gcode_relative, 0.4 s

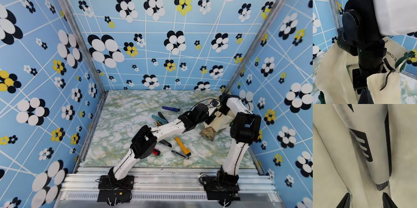R 384 -368 62, -7 5 -100, -74 -68 2, 40. L 349 -278 246, 51 -82 -25, -85 -53 0, 0. Camera -120 71 885, 64 0 -77, 1 -100 0

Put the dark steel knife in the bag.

T1 G91 G1 X13.6 Y6.3 Z47.5 A2.4 B-2.2 C-14.7 S39.2
T2 G91 G1 X-12.6 Y25.5 Z48.8 A0.0 B1.3 C0.6 S0.0
